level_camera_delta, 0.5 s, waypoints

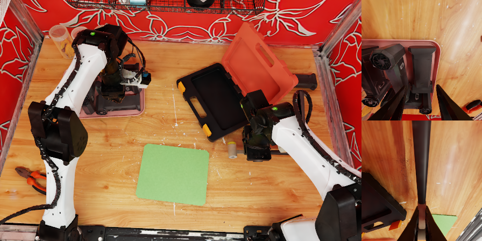R 224 772 246, 1 100 -1, 0 -1 -100, 12. L -196 762 444, 0 100 -1, 8 -1 -100, 59. Camera 852, 1 91 41, 100 -2 0

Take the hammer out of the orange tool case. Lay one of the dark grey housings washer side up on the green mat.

R505508506500508496488 L500500500500500500501
